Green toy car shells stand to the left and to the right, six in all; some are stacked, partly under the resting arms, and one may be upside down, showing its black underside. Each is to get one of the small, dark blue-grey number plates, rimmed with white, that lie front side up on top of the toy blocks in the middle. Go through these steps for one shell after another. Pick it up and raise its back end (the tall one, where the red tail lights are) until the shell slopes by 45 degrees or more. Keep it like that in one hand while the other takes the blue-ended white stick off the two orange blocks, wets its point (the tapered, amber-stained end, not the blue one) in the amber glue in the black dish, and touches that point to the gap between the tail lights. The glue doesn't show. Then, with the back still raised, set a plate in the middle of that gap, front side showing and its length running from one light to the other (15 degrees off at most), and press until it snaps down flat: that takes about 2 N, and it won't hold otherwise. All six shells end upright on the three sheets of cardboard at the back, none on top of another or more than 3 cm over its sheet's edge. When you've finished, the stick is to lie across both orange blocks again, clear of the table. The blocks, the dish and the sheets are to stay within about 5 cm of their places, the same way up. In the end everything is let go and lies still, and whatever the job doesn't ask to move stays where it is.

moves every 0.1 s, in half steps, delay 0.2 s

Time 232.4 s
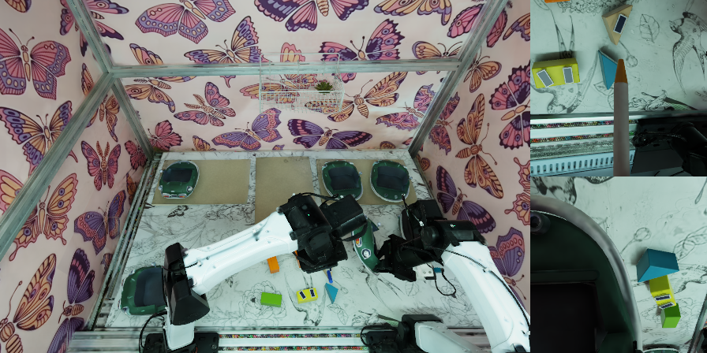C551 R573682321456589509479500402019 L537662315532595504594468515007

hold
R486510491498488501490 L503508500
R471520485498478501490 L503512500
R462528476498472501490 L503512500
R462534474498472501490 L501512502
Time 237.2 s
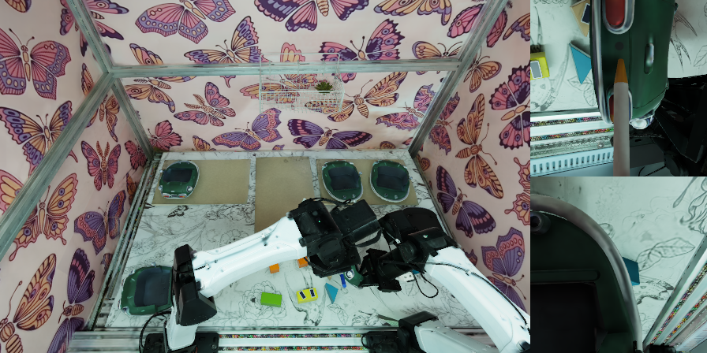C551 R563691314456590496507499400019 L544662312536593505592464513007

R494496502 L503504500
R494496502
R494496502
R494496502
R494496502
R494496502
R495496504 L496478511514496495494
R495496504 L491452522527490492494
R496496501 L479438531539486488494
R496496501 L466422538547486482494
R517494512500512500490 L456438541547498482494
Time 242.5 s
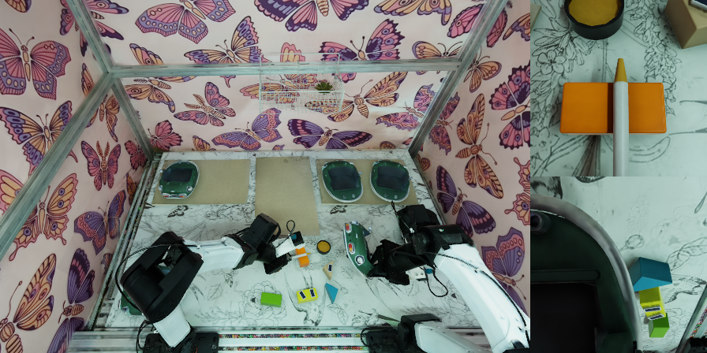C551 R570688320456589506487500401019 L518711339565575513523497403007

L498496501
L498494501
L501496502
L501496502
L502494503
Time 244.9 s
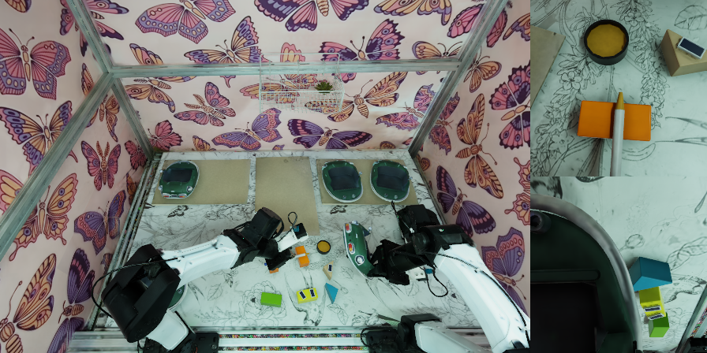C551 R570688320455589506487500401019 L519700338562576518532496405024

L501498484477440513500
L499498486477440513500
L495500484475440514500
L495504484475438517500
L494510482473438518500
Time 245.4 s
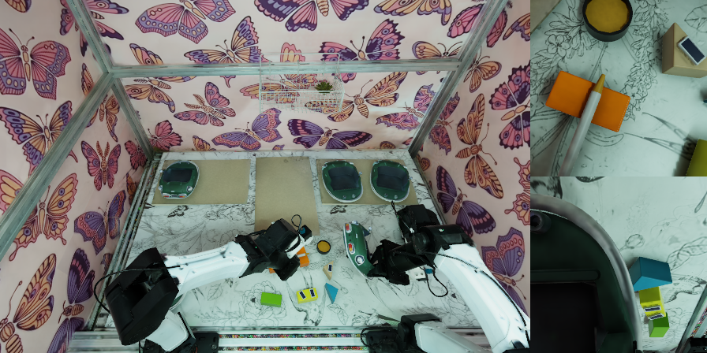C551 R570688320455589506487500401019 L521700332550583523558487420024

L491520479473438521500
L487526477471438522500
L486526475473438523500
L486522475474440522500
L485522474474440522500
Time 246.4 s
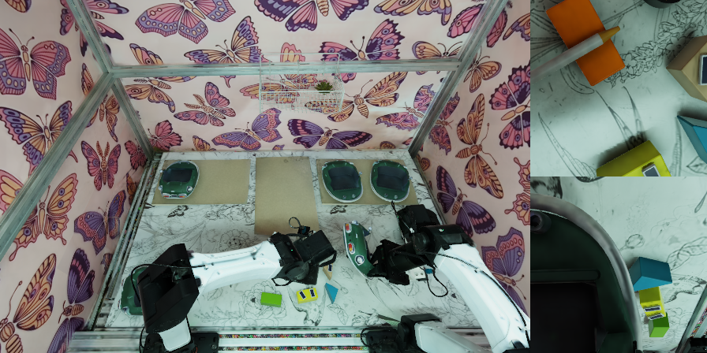C551 R570688320455589506487500401019 L527698322523595520596481481024

L479522466473442528500
L478522464472442526500
L475522461472446526500
L475522461474452525500
L478520464477458525500
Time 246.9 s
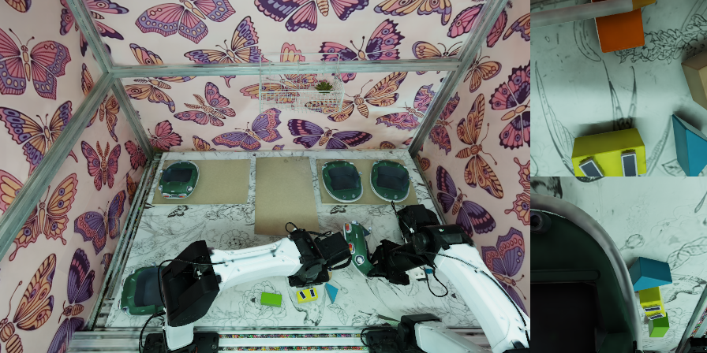C551 R570688320455589506487500401019 L529699318512598514598486511024

L478520464477462525500
L479520466477462525500
L478520464477462525500
L474518469481472522500
L473518475486482521500
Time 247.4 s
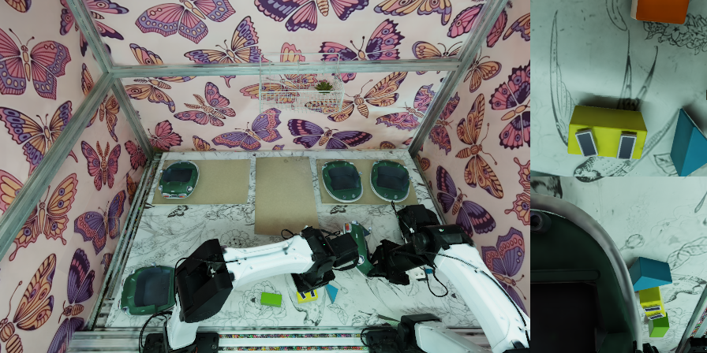C551 R570688320455589506487500401019 L530699314505600504593494536024

L473516481489490519500
L475516484492494519500
L476516485493496518500
L477516487493498518500
L479516489494498515500
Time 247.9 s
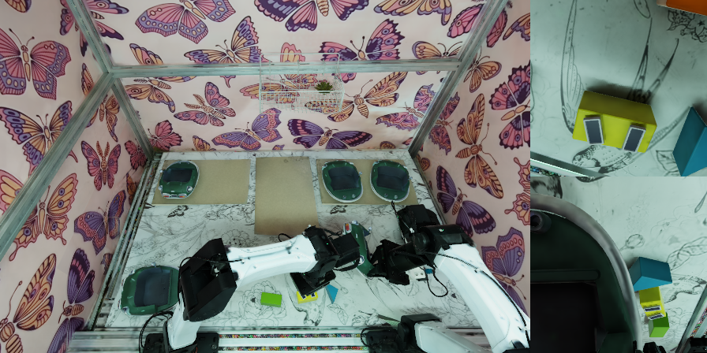C551 R570688320455589506487500401019 L530699313502600500590498544024

L484510492496500511500
L489502496
L496498498
hold
hold
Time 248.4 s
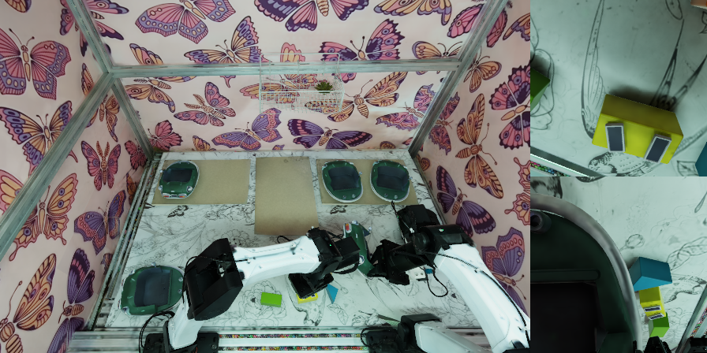C551 R570688320455589506487500401019 L527701311495600497589505545024

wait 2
L497518500502494499500
L494530499502490499500
L492540499500486500500
L493532500502488499500
L500526503502492496500
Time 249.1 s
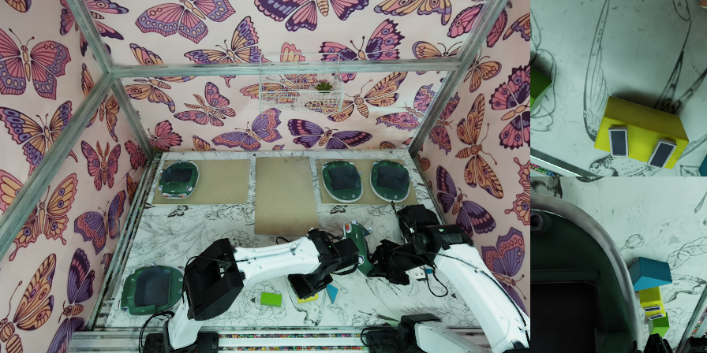C551 R570688320455589506487500401019 L526703311495600497588506547024

L501526504502494496500
L500526503
L500526503
L500526503
L500528503
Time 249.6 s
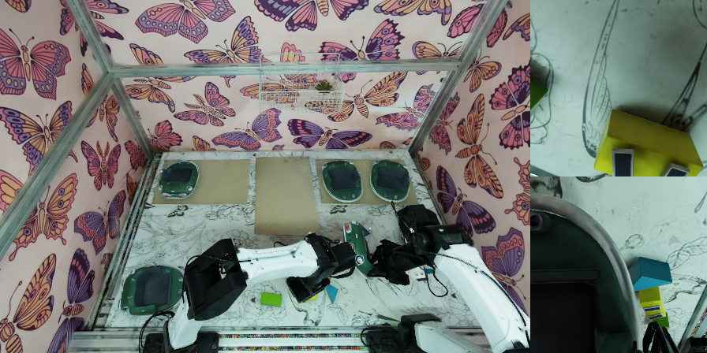C551 R570688320455589506487500401019 L526707310495600497586506550024

L498526501
L497520502
L497516502
L497512502
L496512501
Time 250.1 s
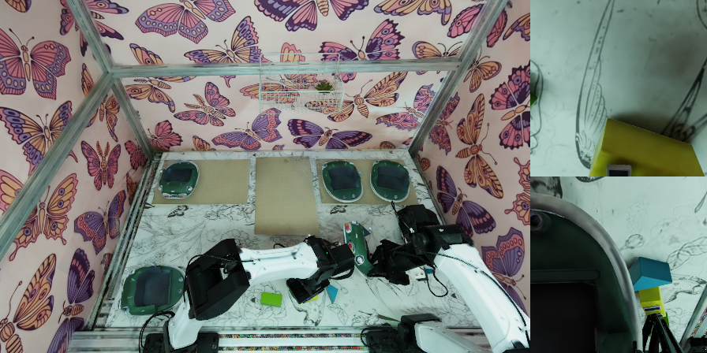C551 R570688320455589506487500401019 L526710311496600497586505550024

L496512501
L496510501
L496506501
L498504501
hold
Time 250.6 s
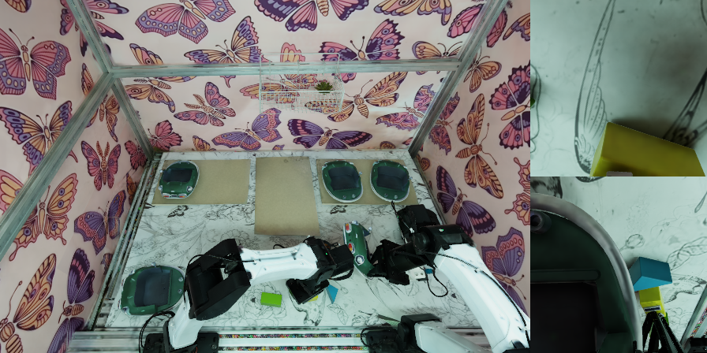C551 R570688320455589506487500401019 L526711310496600497586505551024

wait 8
L499502498498500501476
L499502498498500501476
L492502496498500504490
L492502496498500504490
L492502496498500504490
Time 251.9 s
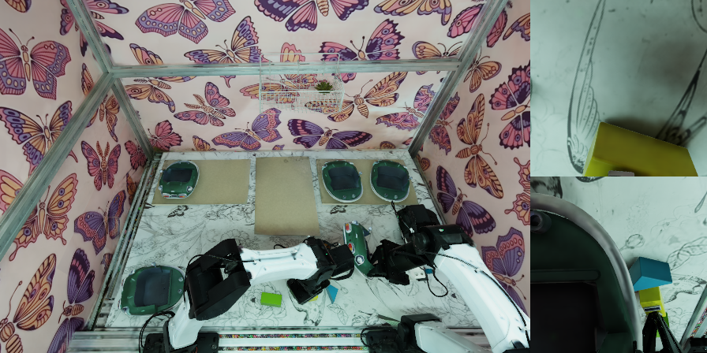C551 R570688320455589506487500401019 L527711311497600498586503551011

L494474499498502501490
L497446500
L507420510498510491490
L527398525501518479490
L533402530505520474490
R488504491500490500490 L532390538507524467490
R474508482500482500490 L535382539511528461490
R469510479500478500490 L536382540511528461490
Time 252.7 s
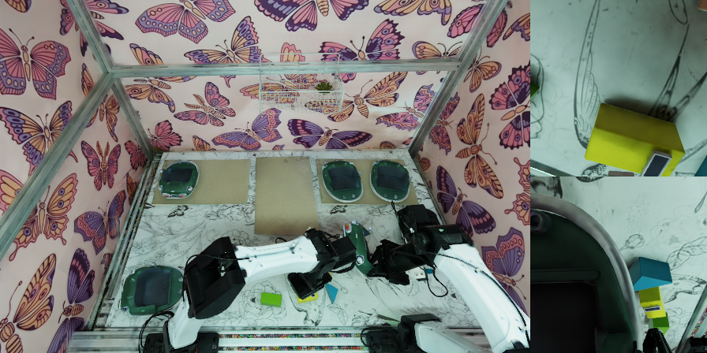C551 R570688320455589506487500401019 L527704312499600495589503546011

R467516473499474498490 L534376542515530461490
R468518472497474500490 L533372543517530459490
R472520471497476500490 L528378537516530462490
R484518479497486500490 L526370538518530461490
R492514486497494500490 L526368538521530461490
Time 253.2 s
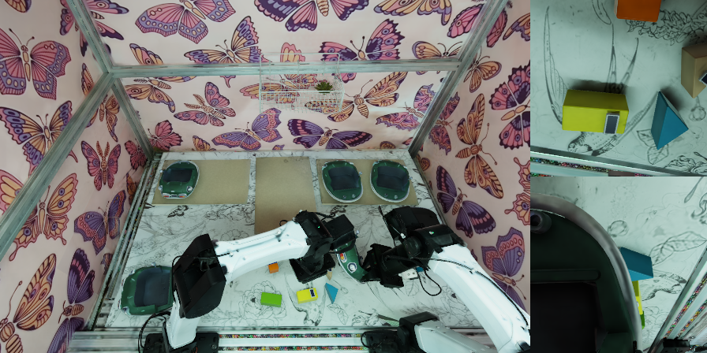C551 R564688316455589499503501400019 L531690318514599497593488533011

R497512492 L524374535522528463490
R497510492 L529386528520522470490
R498510491 L534398522516516478490
R500510490 L537410519514512482490
R500508493 L533434517510510487490
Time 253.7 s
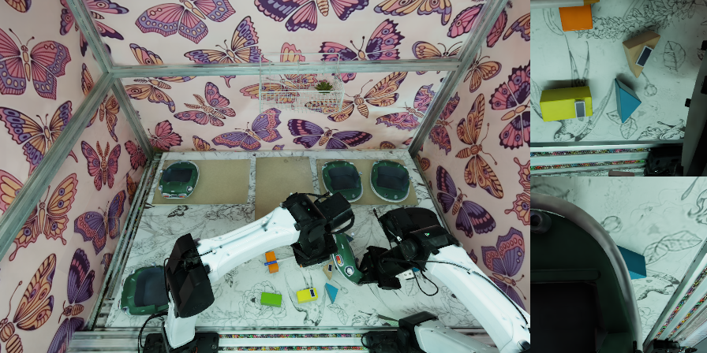C551 R563689315455589498506501400019 L535675323528596500594473520011

R499504496 L523458510508510494490
L522470506506508495490
L523470507508506494490
L527472509508506494490
L529472511508504494490
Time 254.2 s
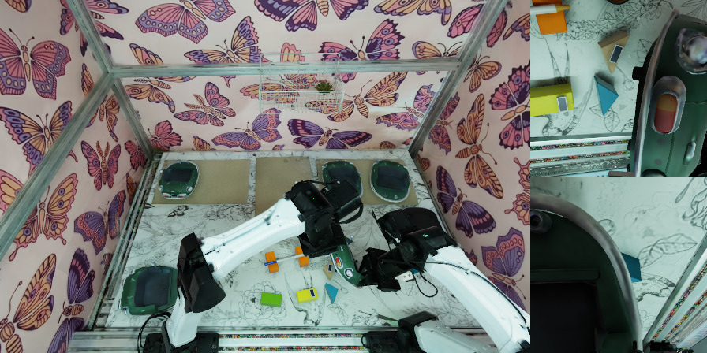C551 R563690314455589496507499400019 L539669325529596501594471517011

L530474510508504494490
L523474507508504494490
L516472508510504493490
L513470507510504490490
L512468509510504490490
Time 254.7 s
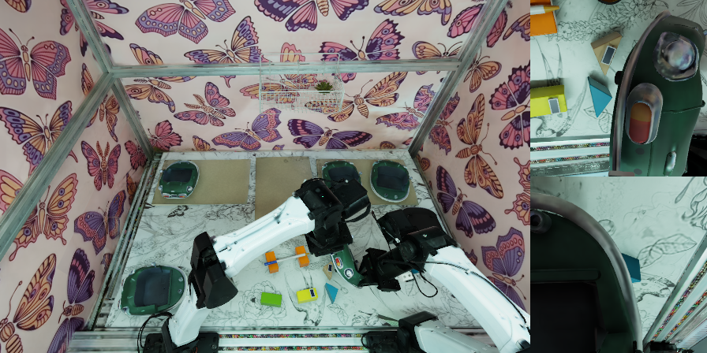C551 R563690314455589496507499400019 L542669326527596500595473517011

L514468509511504489490
L514468509511504489490
L513470507510502490490
L509476506508502491490
L505482506505502494490
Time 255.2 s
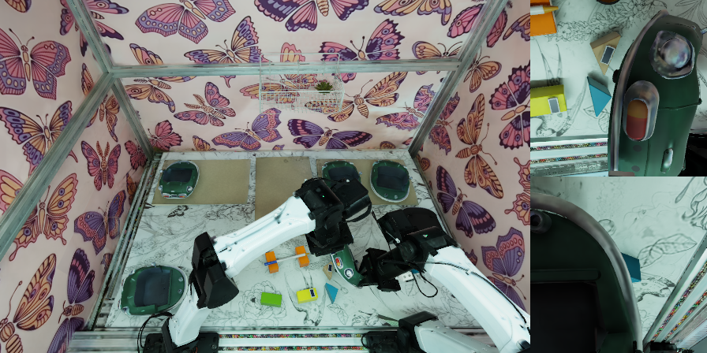C551 R563690314455589496507499400019 L543668326528596501595473516011

L502488503
L501488502
L501490502
L501490502
L498490501
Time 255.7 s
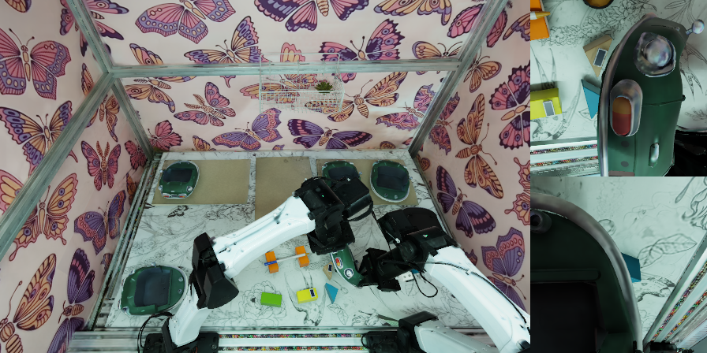C551 R563690314455589496507499400019 L543667326529596502595471514011

L498492501
L497492500
L499494498
hold
hold
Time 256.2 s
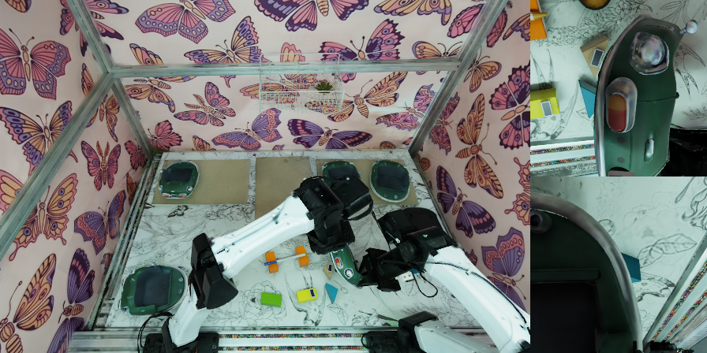C551 R563690314455589496507499400019 L544666326531595503594469514011

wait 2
L502510503
L506518505
L509524506
L508532504
L507536502
L508536501
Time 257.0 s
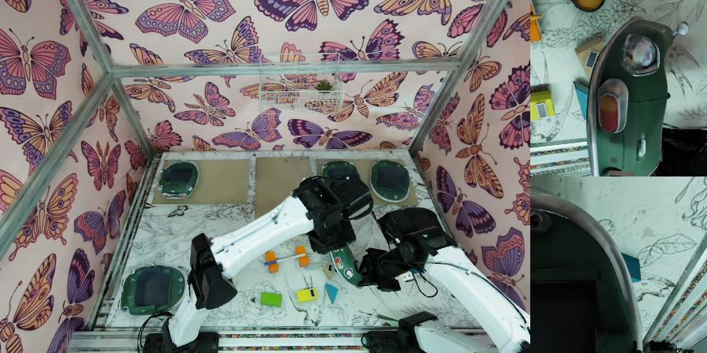C551 R563690314455589496507499400019 L545666327532595504594468513011

L508530501
L508530501
L506534501
L504538499496500505490
L502536499498500507490
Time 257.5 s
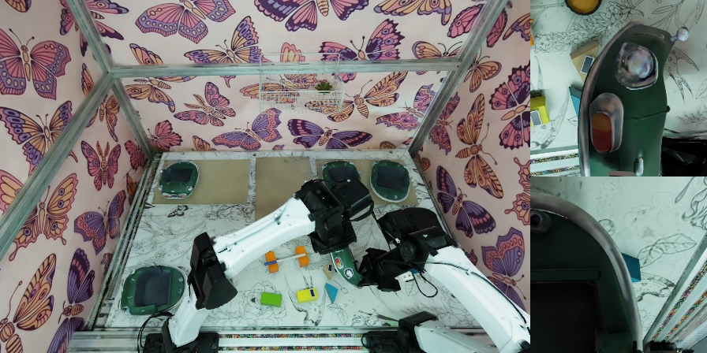C551 R563690314455589496507499400019 L546669328533594504593467513011

L495532496496498508490
L495528496496498508490
L495526496496498508490
L498524497498498507490
L498524497498498507490
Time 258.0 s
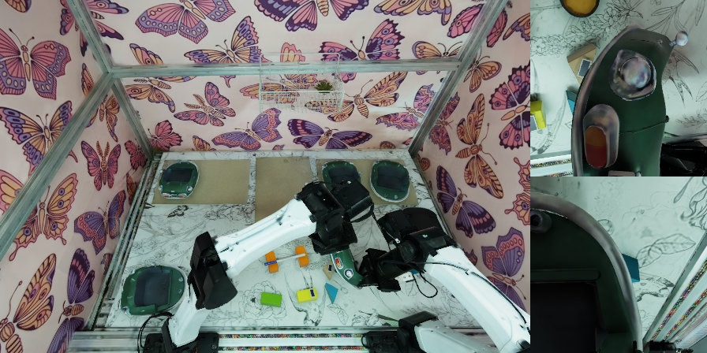C551 R563691314455589496507499400019 L547670328533594504593466513011

L498522497498500507490
L498518497496500505490
L499514498
L499514498
L499512498
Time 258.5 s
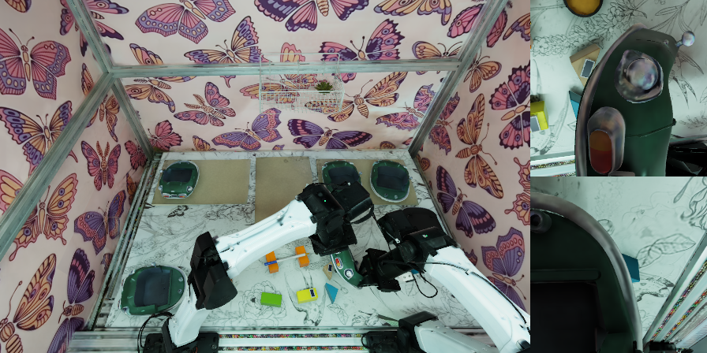C551 R563691314455589496507499400019 L547672328532595504594468513011

L499512498
L499512498
L499510498
L499508498
R497496502 L499506498
R497496502 L500506500
R495496504
R495496504
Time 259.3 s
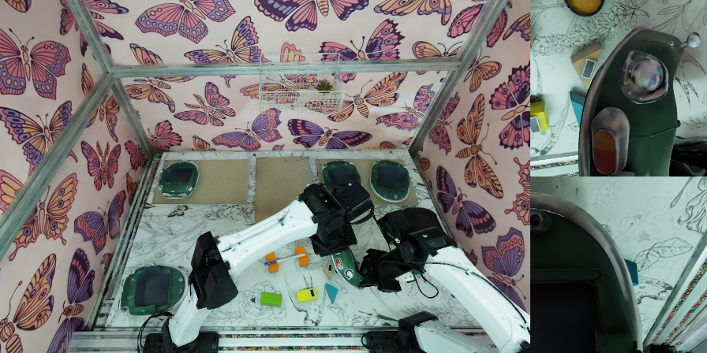C551 R563691314457590496506498400019 L547672328532595504594468513011

R495496504
R495496504
R495496504
R495496504 L497500500
R495496504 L493496498
R495496504 L490492497
R495496504 L488488497
R495496504 L485482497
R495496504 L484478495
R495496504 L484478492
R495496504 L485478494
R498498504 L485478494
R498498504 L488478494
R499498506 L488478494
R499498506 L488478494
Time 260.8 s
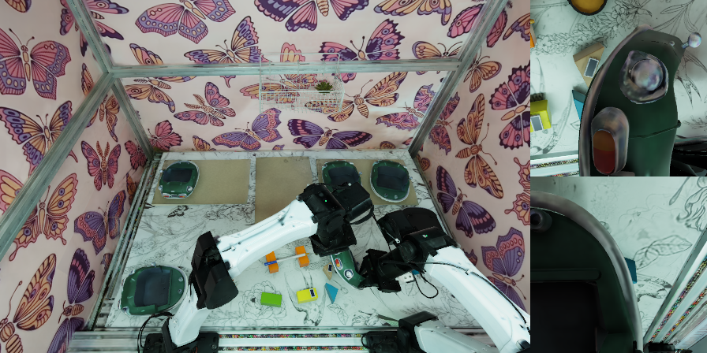C551 R563691313456589495507498400019 L546672328531595503594469513011

R501500504 L491480494
L491482494
R502500503 L491484494
R504502502 L492486496
R506504501 L494488495
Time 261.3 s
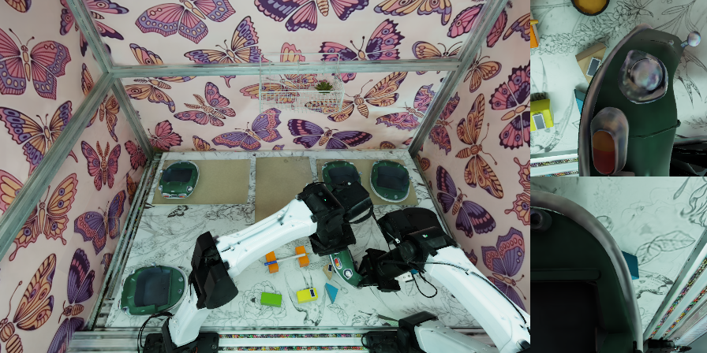C551 R562690314454589496508499400019 L546672328531595503594469514011

R509506498498502494490 L495492494
R510508497498502494490 L496496495
R509508496498502494490 L498496497
R509508496498502494490 L498496497
R509508496498502494490 L499496498
R509508496498502494490
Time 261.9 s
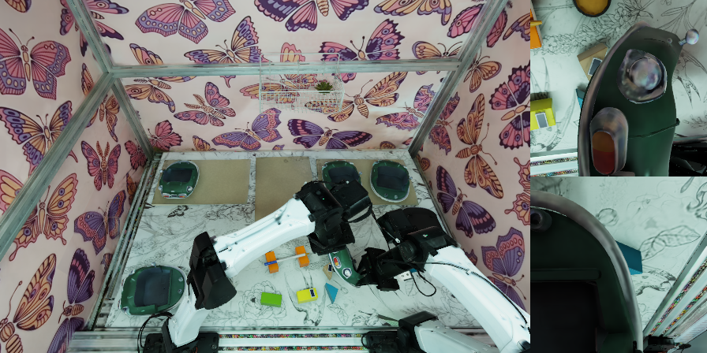C551 R561689314453588496509501400019 L545670328531595504594469514011

R509508496498502494490
R509506496496502495490
R508506494496502495490 L498504497
R506506495 L496508498
R506506495 L493514498
R505506496 L493514498
R502504496 L496512498
R500504497 L497506500
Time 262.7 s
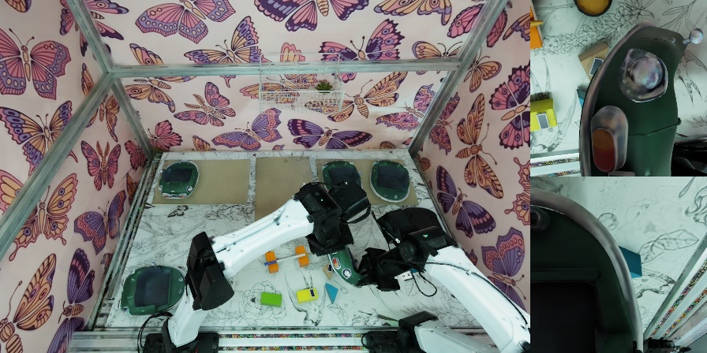C551 R562690314454589496509501400019 L544671327531595504594469513011

L497504500
L499504498
L498504497
L499504498
L497504500
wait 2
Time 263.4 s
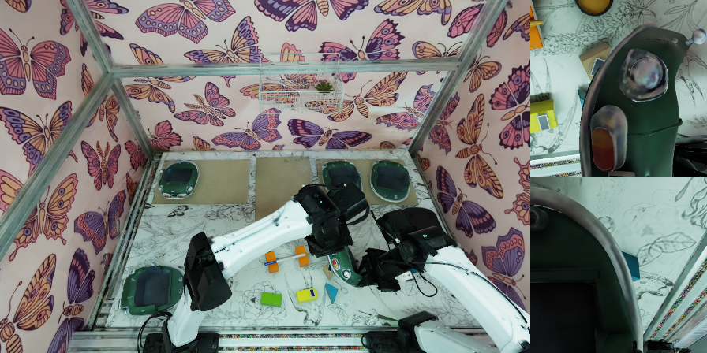C551 R562690314455589496508500400019 L544672327531595504594468513011

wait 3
L503498500
L507494500
L513492500
L517490502
R506502501 L523494507
R510504497500500493490 L530496507
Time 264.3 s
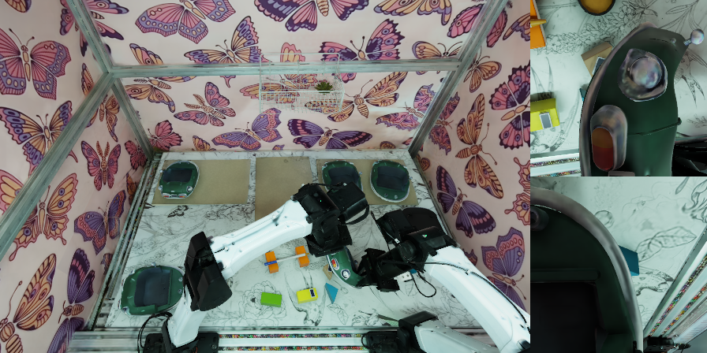C551 R561690314453588496508500400019 L543671327531595504594469513011

R510504497500500493490 L529496505
R510504497 L529496505502498493490
R509504498 L529494505504498492490
R507502500 L529494505504498492490
R507502500 L528494507504500492490
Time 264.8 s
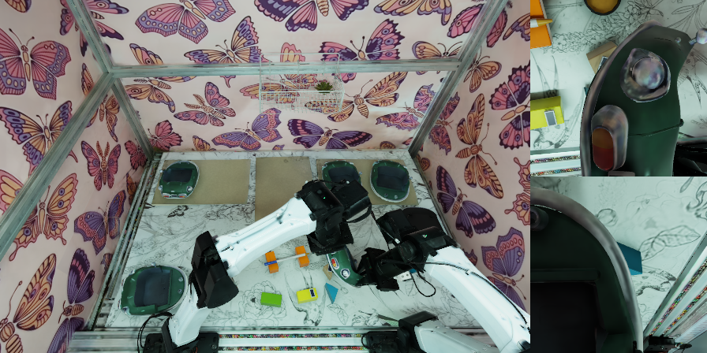C551 R561690314453588496508500400019 L543671328528596503595472514011

R507502500 L528494507504500492490
R504502499 L526494505504500492490
L524492505504500492490
R499500496 L522490503504500492490
R498498497 L520490503502500493490
R496498495 L514494502502500493490
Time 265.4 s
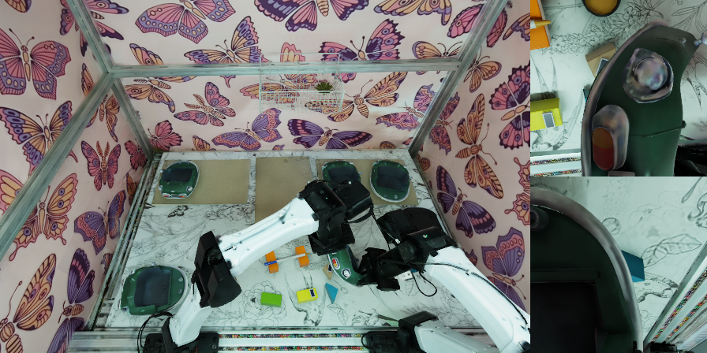C551 R562690315455590498508501400019 L544672328527596503595473514011

R496498495 L510498503
R495498496 L506500505
R495498496 L504500505
R495498496 L504500505
R495498496 L502502503
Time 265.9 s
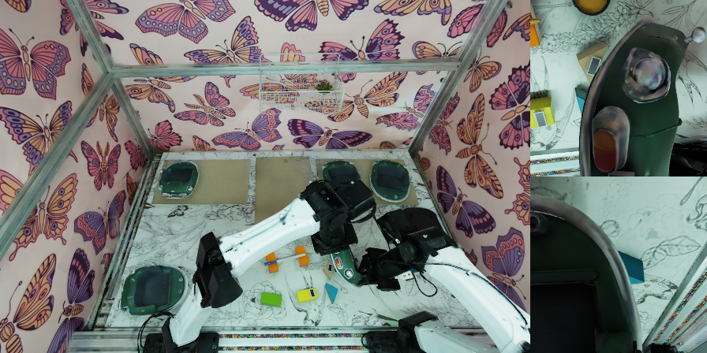C551 R563690315456590498508501400019 L546670328529596504595471514011

R495496496 L496502505
R488492501502496509490 L488506507
R487492503503496510490 L484506505500498507490
R487492503503496510490 L484504505500498507490
R488492501503496508490 L485504504500498507490
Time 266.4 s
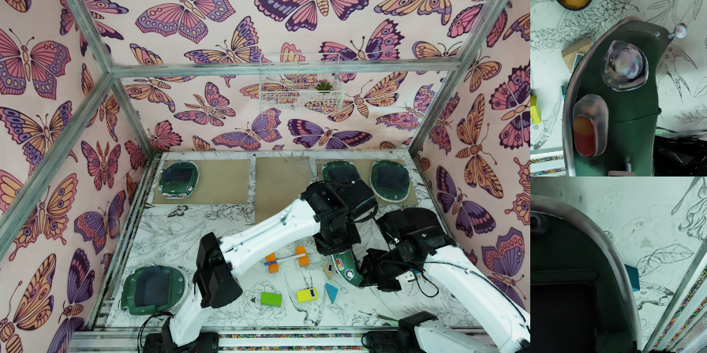C551 R564691314459591496506498400019 L549670327533594503593467513011

R492494503505496506490 L488504501
R495496504504498505490 L491502502
R495498504 L496502501
hold
hold
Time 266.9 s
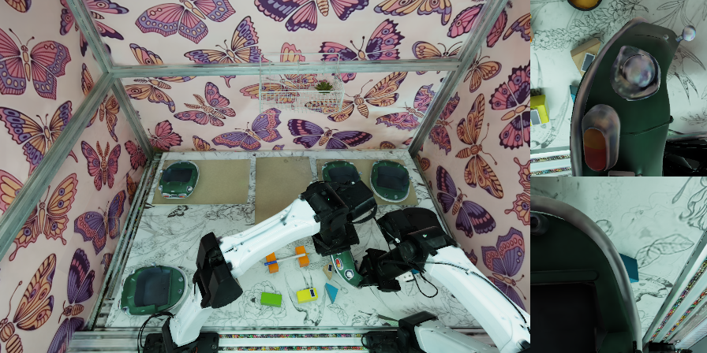C551 R563690314455589496508499400019 L547671327530595503594470513011

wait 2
L497494500
L493490500
L490486500
L489480499
L487476500
L484474499
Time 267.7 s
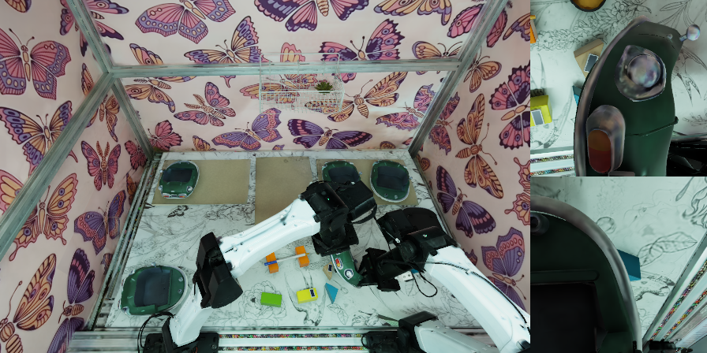C551 R562690314455589496508500400019 L546671327530595503595470513011

R503502498 L487476500
R505502496 L488478501
R508504497 L488480501
R508504497 L490480500
R506504495 L490480500
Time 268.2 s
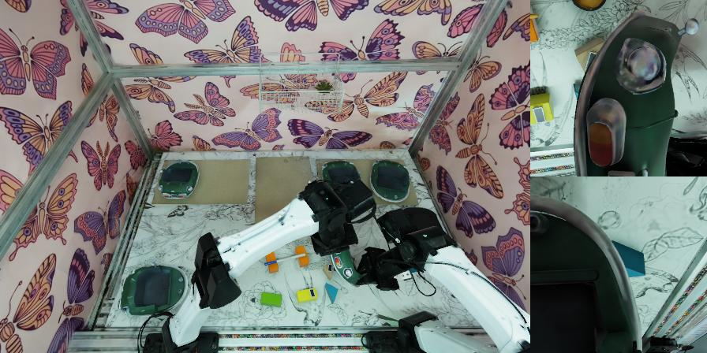C551 R561690315453588497508501400019 L546669327530595503594470513011

R506504495 L488480501
R506504495 L491482502
R506504495 L491484502
R508506497498502494490 L491486502
R508506497497502492490 L494488499
R509506498497502492490 L496488498
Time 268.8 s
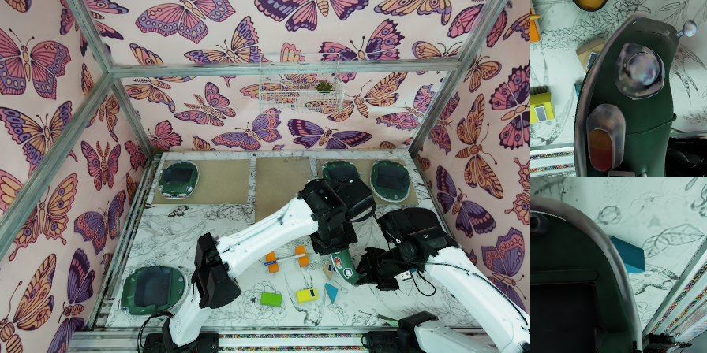C551 R561689315452588497509502400019 L545669327530595503594470514011

R509506498498504494490 L499488498
R509506498498504494490 L500490500
R509506498498504494490 L500490500
R509506498498504494490 L500490500
R509506498498504494490 L500492500
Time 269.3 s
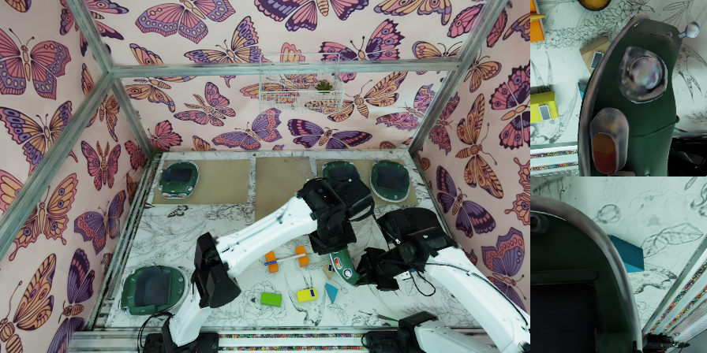C551 R561689314452588497510502401019 L545668327529596502595471514011

R509506498495504494490 L500494500
R509508498495504494490 L500496500
R509508498495502494490 L500496500
R510508497496502495490 L500496500
R509508496496502495490
R509508496496502495490
R509508496496502495490
R509508496496502495490
R509508496495502494490
R509508496495502494490
R509508496495502494490
R509510496495502494490
R509510496495502494490
R509510496495502494490
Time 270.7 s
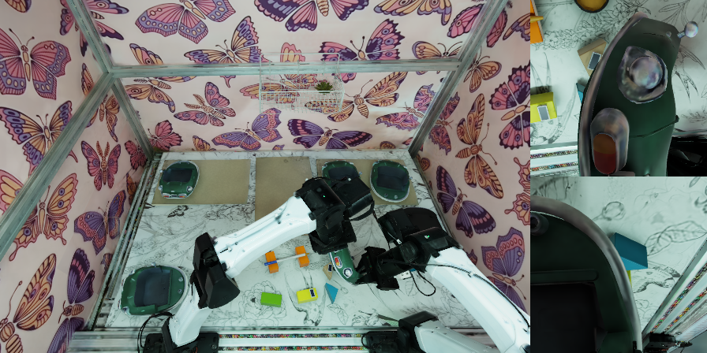C551 R561688315452588499509504401019 L545667327530595503594470513011

R509510496495502494490 L504506499
R511510494495502494490 L507512500
R509510496495502494490 L510518500
R509510496495502494490 L512522499
R509510496495502494490 L513524500
R508510494495502496490 L514528499
R505508494 L516532501
R505506494 L514530499
R502504496 L514526499
R499502496 L512524499
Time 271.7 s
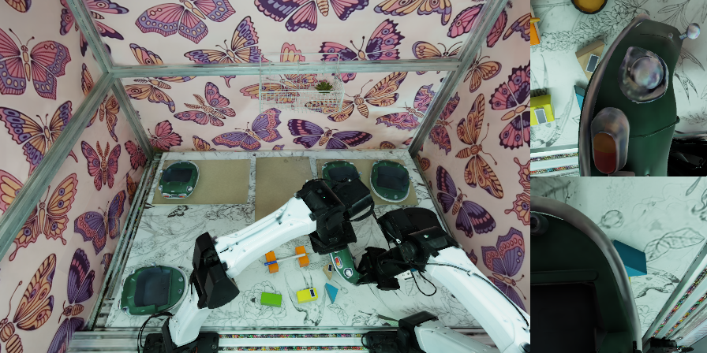C551 R562689315454589498508502400019 L545669327531595503594469513011

R499502496 L510522497
R499502496 L510522497
R499500496 L510522497
R496500495 L508520497
R496498498 L507518500
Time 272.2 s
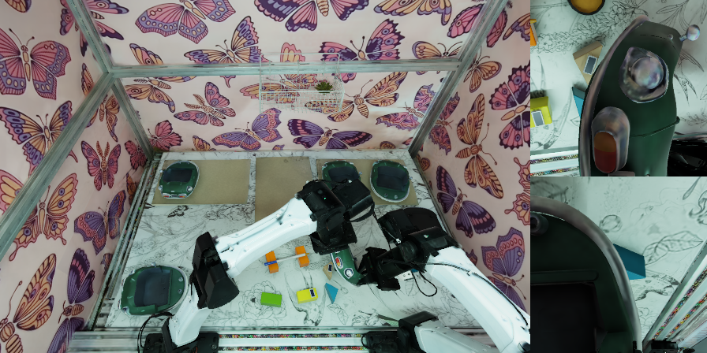C551 R562690315454589498507501400019 L546670327531595504594469513011

R496496501 L506514501
R494494505 L504512502
R494494505 L503512500
R494494505 L503512500
R494494505 L503510500
R494494505 L501510502
R494494505 L501510502
R494494505 L501510502
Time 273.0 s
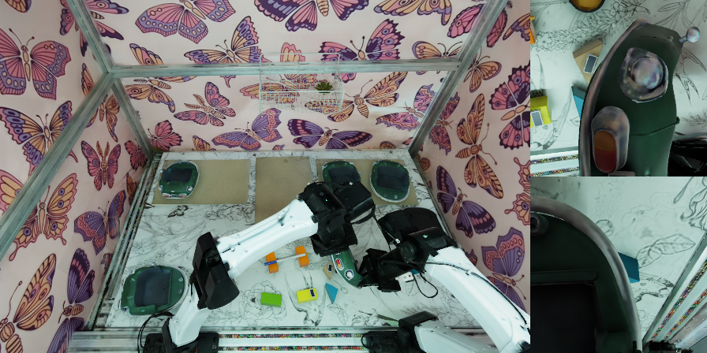C551 R563691314455589496507499400019 L546671327531595503594469513011

R494494505 L503510500
R495494504 L503510500
R495494504 L501510502
R496496505 L501508502
R495496504 L501508502
R495496504 L502508499
R495496504 L501508502
R496496505 L501508502
R496496505 L501508502
R495496504 L502506499
R495494504 L500504500
R495494504
R495494504
R495494504
R495496504
R495496504
R495496504
R496496505
R496496505
R495496504
R495496504 L500502500
R497496502 L500500500
R498496501 L499500498500500500514
R498496501 L499500498500500500505
R497496500
L500498500500500500495
